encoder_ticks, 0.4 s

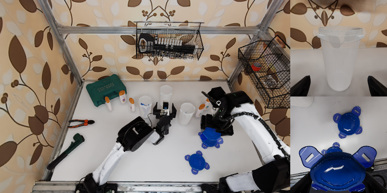R joints 14 83 83 -90 0 29, 224 -247 194, -1 0 -100, -25 -97 0, 87. L joints -49 145 76 69 -43 0, 471 -53 69, 99 -10 1, -10 -99 1, 94. Camera -119 61 887, 63 1 -78, 0 -100 -1
2212,2991,2992,1018,2049,2382,87,1490,3693,2917,2838,1564,2047,94

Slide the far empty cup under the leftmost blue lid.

2212,2992,2992,1018,2049,2382,80,1520,3742,3016,2772,1603,2045,94
